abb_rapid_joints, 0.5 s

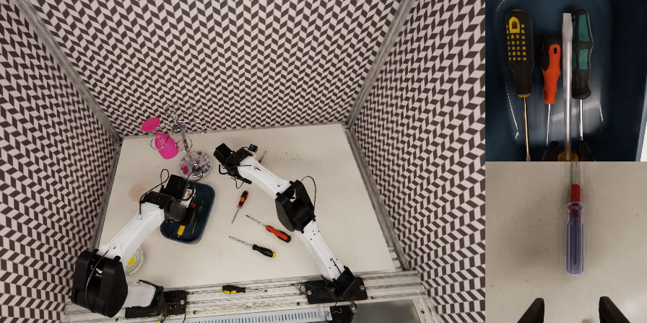R joints 38 142 129 -66 25 67, 454 -37 63, 39 -23 -89, -52 -85 -1, 42. L joints -21 83 57 -51 0 -1, 270 202 93, 20 -9 -98, -34 -94 1, 14. Camera -93 -8 993, 55 -1 -84, -7 -100 -3
T_ROB_R: MoveAbsJ [38.2,141.9,129.0,-65.9,24.9,67.3], vmax, fine, tool0;
T_ROB_R: g_MoveTo 41.8;
T_ROB_L: MoveAbsJ [-20.8,82.6,56.9,-51.2,0.5,-0.9], vmax, fine, tool0;
T_ROB_L: g_MoveTo 14.4;

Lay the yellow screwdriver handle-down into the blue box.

T_ROB_R: MoveAbsJ [38.5,143.1,130.3,-66.4,28.2,68.2], vmax, fine, tool0;
T_ROB_L: MoveAbsJ [-20.3,81.9,56.1,-53.2,0.1,-0.3], vmax, fine, tool0;
T_ROB_L: g_MoveTo 0.0;
